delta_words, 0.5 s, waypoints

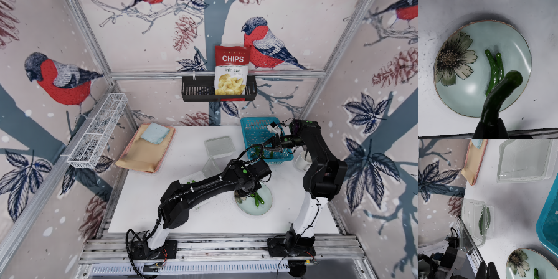R 263 673 510, -89 45 8, 46 86 23, 0. L 186 755 325, 30 93 20, 89 -35 28, 11. Camera 898, 0 77 64, 100 0 0

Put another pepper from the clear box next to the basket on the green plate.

R right 0 tipaway 0 L right 21 down 80 near 4 tipnear 1 tipleft 2 close 2
